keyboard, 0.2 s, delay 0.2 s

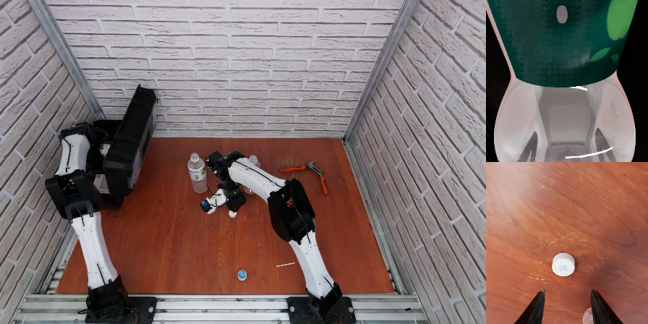R -27 830 467, 1 100 -1, -50 1 86, 46. L -543 830 597, -5 100 5, 100 5 -2, 59. Camera 893, 1 78 63, 100 -2 0

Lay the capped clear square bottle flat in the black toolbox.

R> a1 f2 w1 x1 L> w1 x12
